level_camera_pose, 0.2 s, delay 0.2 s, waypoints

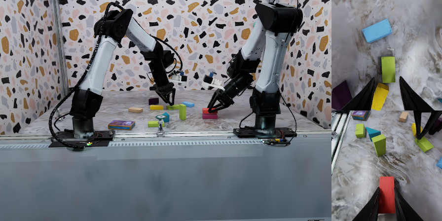R 182 308 1074, -71 71 3, 4 -1 100, 29. L 15 311 1209, 32 94 13, 38 0 -93, 50. Camera 347, 0 28 96, 100 0 0
R546577518429571503504499600029 L504578552532594513538500407050

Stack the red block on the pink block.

R546579518429571502504500600000 L504583552532594512537500407050
